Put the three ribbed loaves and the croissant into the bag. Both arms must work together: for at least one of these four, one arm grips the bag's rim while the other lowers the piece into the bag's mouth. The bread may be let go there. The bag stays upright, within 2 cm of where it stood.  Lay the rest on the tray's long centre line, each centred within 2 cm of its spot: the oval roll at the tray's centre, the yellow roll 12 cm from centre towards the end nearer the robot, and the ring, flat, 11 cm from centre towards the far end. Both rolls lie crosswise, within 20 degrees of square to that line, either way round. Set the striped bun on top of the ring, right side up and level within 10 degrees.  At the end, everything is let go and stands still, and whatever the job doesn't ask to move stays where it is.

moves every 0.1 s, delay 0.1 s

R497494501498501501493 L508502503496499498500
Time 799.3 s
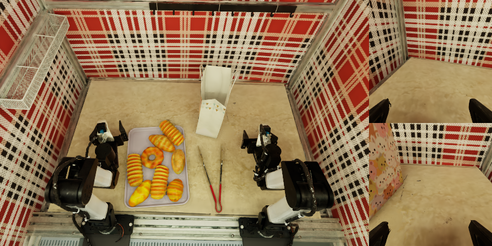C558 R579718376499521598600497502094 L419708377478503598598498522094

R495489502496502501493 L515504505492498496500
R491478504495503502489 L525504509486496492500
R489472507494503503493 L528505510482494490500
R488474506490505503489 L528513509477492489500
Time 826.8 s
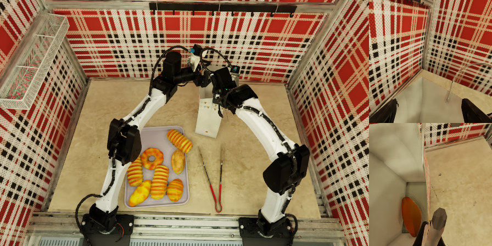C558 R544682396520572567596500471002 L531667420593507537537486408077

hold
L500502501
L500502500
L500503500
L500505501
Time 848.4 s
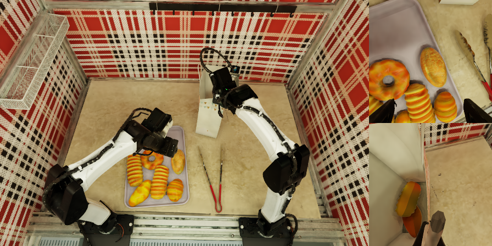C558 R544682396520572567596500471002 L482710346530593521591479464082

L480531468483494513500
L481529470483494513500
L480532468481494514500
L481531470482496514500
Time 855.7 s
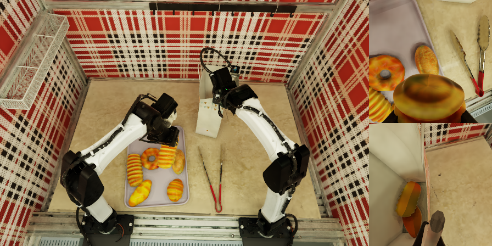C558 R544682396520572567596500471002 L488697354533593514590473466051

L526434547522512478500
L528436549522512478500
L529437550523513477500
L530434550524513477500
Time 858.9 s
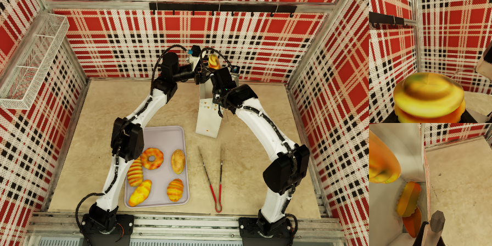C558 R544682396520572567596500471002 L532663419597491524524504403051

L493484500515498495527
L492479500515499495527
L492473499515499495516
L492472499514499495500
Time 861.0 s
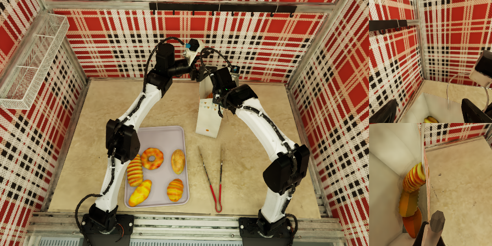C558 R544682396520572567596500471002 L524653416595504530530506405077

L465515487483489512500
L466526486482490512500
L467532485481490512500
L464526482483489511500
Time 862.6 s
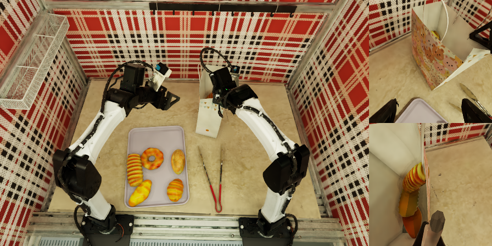C558 R544682396520572567596500471002 L487675388569556546566477429077

L478529473485490507500
L476531471484490507500
L473537464482488508500
L471537462481488508500
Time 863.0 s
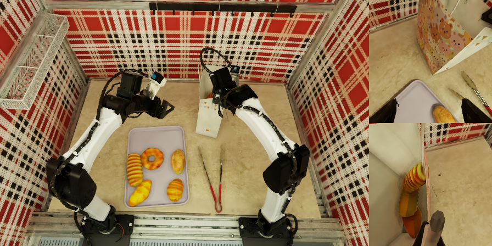C558 R544682396520572567596500471002 L481682380562565545573474437077

L470537462481487508500
L469537462481487508500
L469539461481487509500
L470539460480487509500
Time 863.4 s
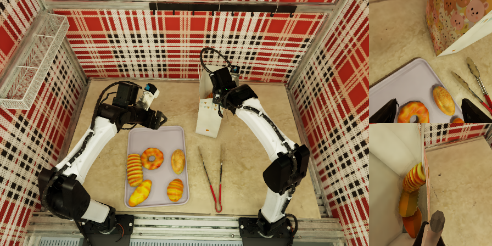C558 R544682396520572567596500471002 L473690371552574542581472448077

L470539459480487509500
L477531468484490507500
L476532467484490507500
L475533465483490508500
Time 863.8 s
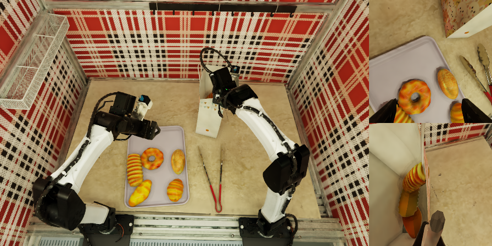C558 R544682396520572567596500471002 L466696363544581538587472459077

L471538459481488509500
L477530466484490507500
L477531465483490508500
L476532463482489508500
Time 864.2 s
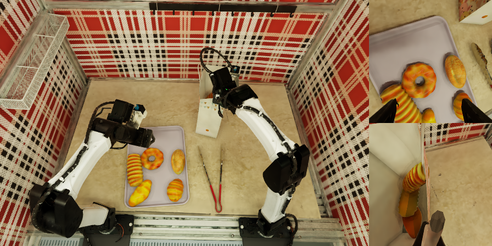C558 R544682396520572567596500471002 L461703355537587532591473469077

L474536459480488509500
L472538456477486510500
L473536458477486510500
L477532463479487509500
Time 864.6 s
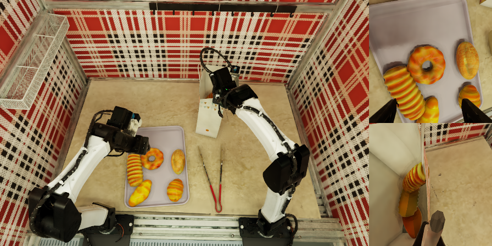C558 R544682396520572567596500471002 L455711348528593523595476482077

L479530465478487510500
L482527467478487510500
L483527469478487510500
L484527470476487511500
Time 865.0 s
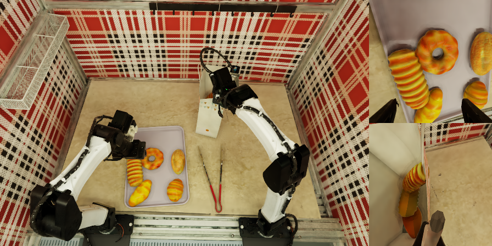C558 R544682396520572567596500471002 L451716343521597515598480494077

L486525471476488511500
L488522472477489510500
L490514477482491508500
L491510479483491508500
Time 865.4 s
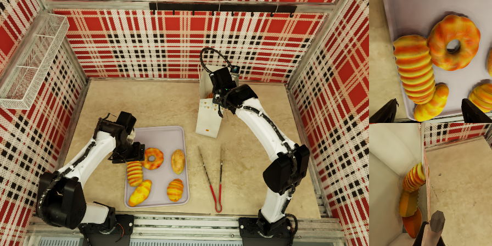C558 R544682396520572567596500471002 L449721340514599502599486507077

L492511480482491509500
L492511479482492509500
L492511478482493509500
L492510477482493509500
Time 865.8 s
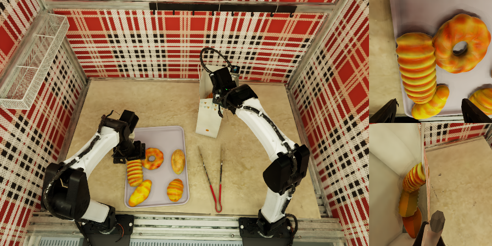C558 R544682396520572567596500471002 L449723341511599497598490514077

L493508478484494508500
L493507477486496507500
L493504477488497506500
L492503478489498506500
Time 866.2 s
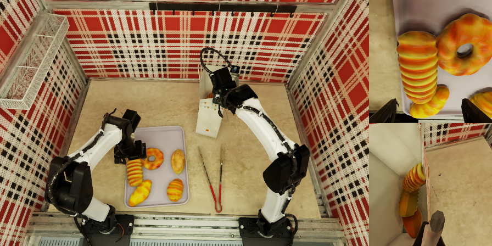C558 R544682396520572567596500471002 L449724341509599493598492518077

L493503478489498506500
L493503478489499506500
L493503480490499505500
L494502484492499504500
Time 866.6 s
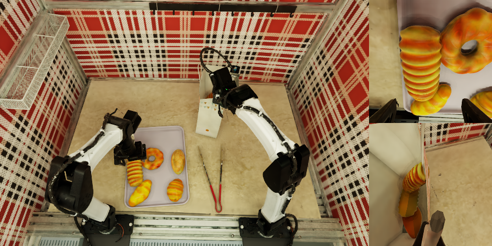C558 R544682396520572567596500471002 L448725338506599488598496519077

L496501488494500503500
L497501492496500502500
L499501496
hold
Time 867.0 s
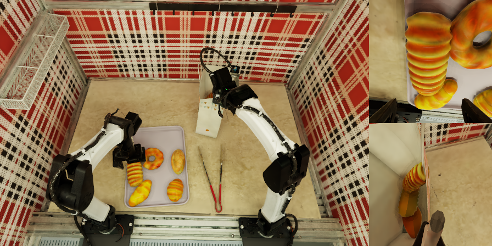C558 R544682396520572567596500471002 L447725336504599483598500520077

hold
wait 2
L498513501500502499510
L497523501501503499510
L497524501501503499505
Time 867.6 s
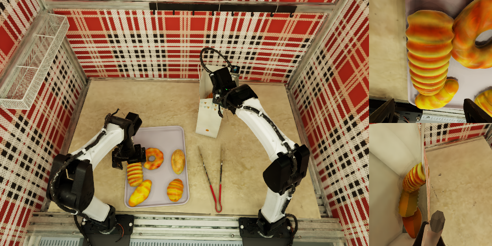C558 R544682396520572567596500471002 L447727335503598482598500519087

L498524503502503499500
L499520508503502499500
L499520507503502499500
L498518506503502499500
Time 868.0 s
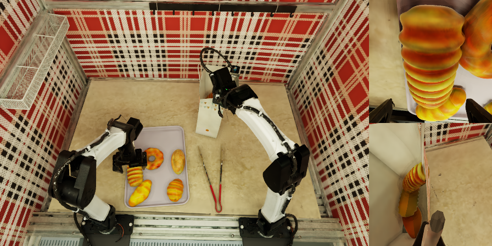C558 R544682396520572567596500471002 L446734334503598481598501518087

L498515506503501499500
L498513506503501499500
L498513505
L498513504
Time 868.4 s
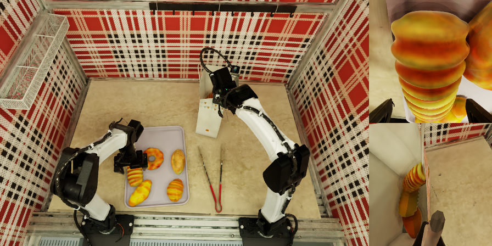C558 R544682396520572567596500471002 L446738335503598482599500517087

L498512504
L498510504
L498507504502500499495
L498504503502500499495
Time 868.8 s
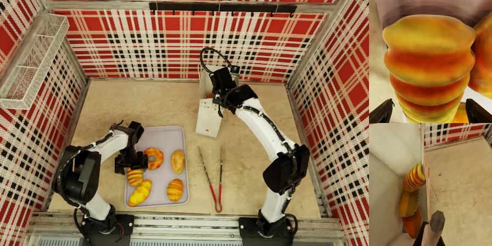C558 R544682396520572567596500471002 L446740335503598482599500517085

L498503503501500499490
L498503502501501499490
L498503502501501499490
L498502501501501499490
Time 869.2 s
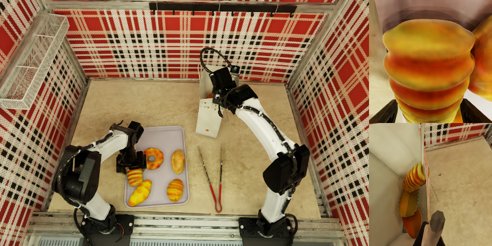C558 R544682396520572567596500471002 L446740335503598483599500517071

L499501500500500500490
L500500500500500500490
L500500500500500500490
L500500500500500500490
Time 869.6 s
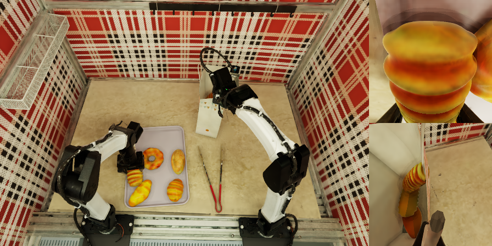C558 R544682396520572567596500471002 L446741335503599483599499516056

L500500500500500500490
L500500500500500500490
L500500500500500500495
L500500500500500500495
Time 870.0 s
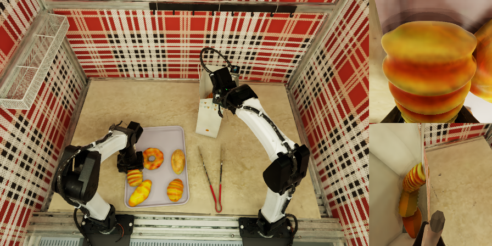C558 R544682396520572567596500471002 L446741335503599483599499516054

L500500500500500500495
L500500500500500500505
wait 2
L501485501
L503470502501501499500
L511451510506503496500
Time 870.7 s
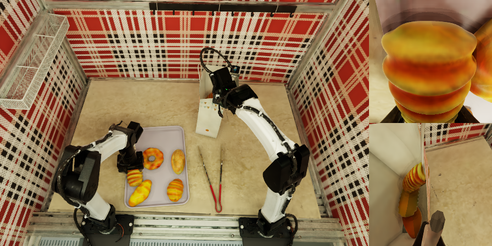C558 R544682396520572567596500471002 L446740335503598483599500516054

L519437516511506493500
L527432521514509490500
L533434521515511488500
L537438522515512486500
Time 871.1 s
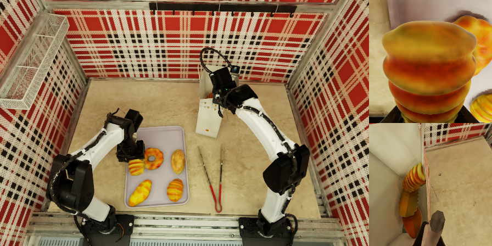C558 R544682396520572567596500471002 L452720345510600498599491509054

L539440523516513485500
L541439525518513484500
L543438528520514483500
L544438530520514482500
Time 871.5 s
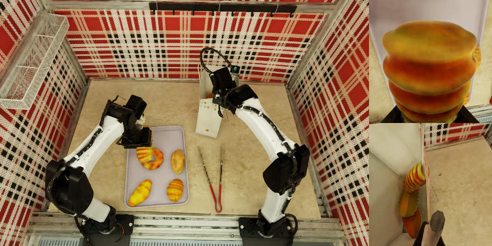C558 R544682396520572567596500471002 L462704353523597512597478495054

L544438532520514482500
L546440534520515482500
L548441535520515482500
L549440537521516481500
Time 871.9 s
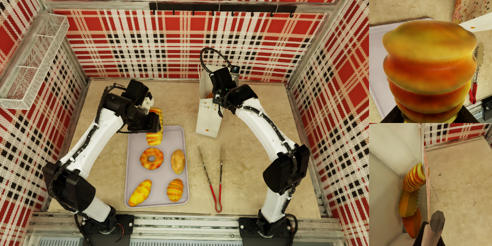C558 R544682396520572567596500471002 L473688363538589524592466480054

L550436538523516481500
L551433539525516480500
L552431538526516480500
L552431537526516480500
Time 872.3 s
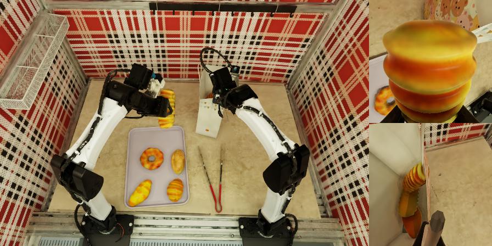C558 R544682396520572567596500471002 L486673374554578533583458463054

L552430536527516480500
L551432535527516480500
L551433534528517480500
L548440533528517480500
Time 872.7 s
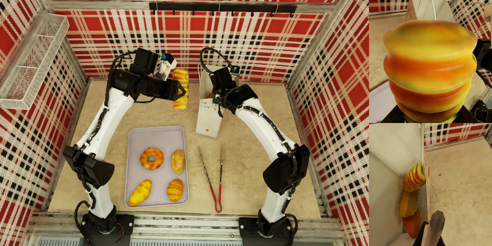C558 R544682396520572567596500471002 L498659386568562539571455446054

L546446530528517481500
L537454521524514484500
L537458522526515484500
L538459524528517484500
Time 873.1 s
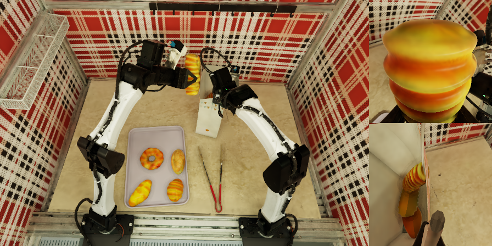C558 R544682396520572567596500471002 L508655396578548539560456434054

L532460518526515486500
L532467520527516485500
L532472520529517485500
L527470515526514486500
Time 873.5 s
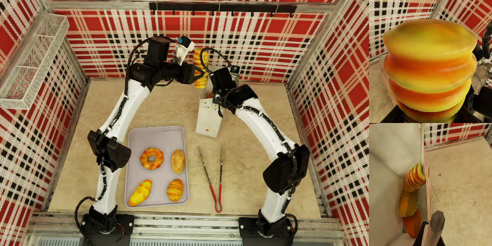C558 R544682396520572567596500471002 L515655403585537536550460423054

L528481518527515487500
L527486519528516487500
L523482514526514488500
L520488513525514487500
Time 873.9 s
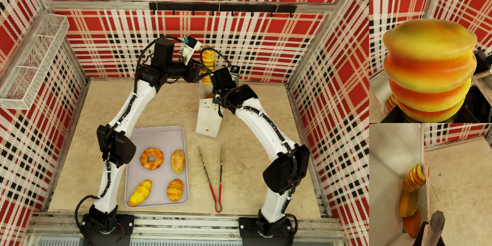C558 R544682396520572567596500471002 L524661411592525530537468413054

L516484510526514486500
L513476506525513486500
L510482504522511488500
L507487500519509489500
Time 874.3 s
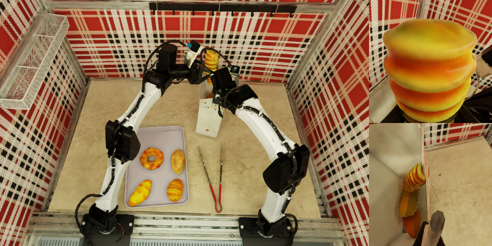C558 R544682396520572567596500471002 L527666415596515524527475407054

L506486497517508490500
L504484497516507491500
L503475496516506491500
L502477496514505492500
